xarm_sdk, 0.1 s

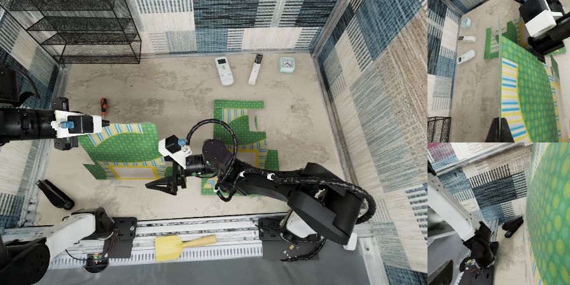R 143 114 217, -13 99 0, 94 12 -32, 87. L 216 201 353, 35 -68 -65, -89 -1 -46, 2. Camera -11 -49 807, 37 0 -93, 1 -100 1
right.set_servo_cartesian([143.2, 114.0, 217.5, -89.7, -71.1, 7.1])
right.set_gripper_position(802)
left.set_servo_cartesian([215.9, 201.4, 352.5, -144.7, -37.2, -112.4])
left.set_gripper_position(21)

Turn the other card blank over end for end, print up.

right.set_servo_cartesian([145.8, 111.7, 236.0, -84.1, -56.1, -0.4])
right.set_gripper_position(806)
left.set_servo_cartesian([235.7, 195.7, 347.8, -148.6, -39.8, -111.5])
left.set_gripper_position(0)
